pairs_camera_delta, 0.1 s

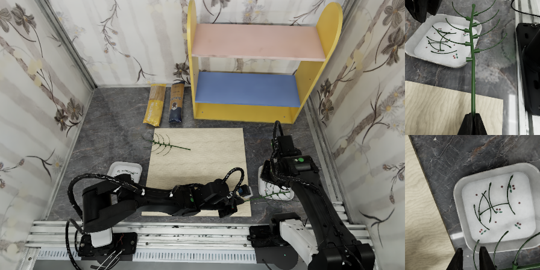R 250 154 835, -1 29 96, 94 33 -9, 16. L 139 245 829, 81 19 56, 17 83 -53, 4. Camera 894, -3 -54 -84

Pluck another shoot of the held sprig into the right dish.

R: position x=-7 y=+26 z=-14 rotation rx=+6.2 ry=+4.3 rz=+1.9 grip=+1 | L: position x=-2 y=-1 z=+2 rotation rx=+0.4 ry=-0.4 rz=-0.2 grip=-4
